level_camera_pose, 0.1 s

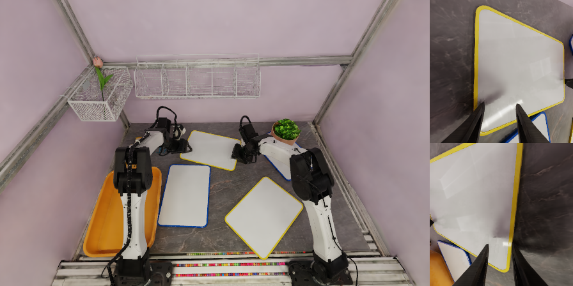R 103 769 528, -38 89 27, 88 43 -21, 34. L -154 762 577, 50 81 30, 86 -44 -26, 48. Camera 793, 0 77 63, 100 0 0
R526692382462589527588543479034 L462691394550581530586456474048

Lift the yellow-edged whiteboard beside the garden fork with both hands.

R528693383465589528588541477034 L459691394549582530587457476048
